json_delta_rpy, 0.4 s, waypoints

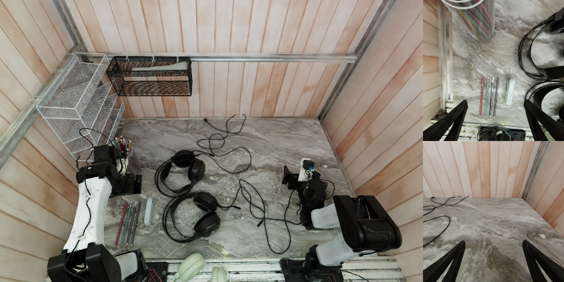R 364 -318 98, 97 -7 -21, -6 -100 3, 94. L 255 361 149, 29 2 -96, 9 -100 0, 93. Camera -108 55 889, 62 -1 -79, -1 -100 0

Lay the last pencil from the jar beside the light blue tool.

{"done": true}
